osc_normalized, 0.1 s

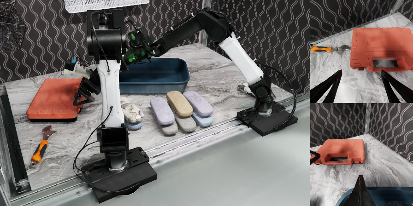R 461 147 118, 42 81 -40, 89 -46 -1, 0. L 318 311 102, 32 64 -69, 89 -46 -1, 94. Camera -608 517 667, 73 -41 -55, -48 -87 1

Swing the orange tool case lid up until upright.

[0.007, -0.005, 0.003, 0.002, -0.002, -0.007, 1.00, 0.007, 0.020, -0.050, 0.000, 0.000, 0.000, -1.00]
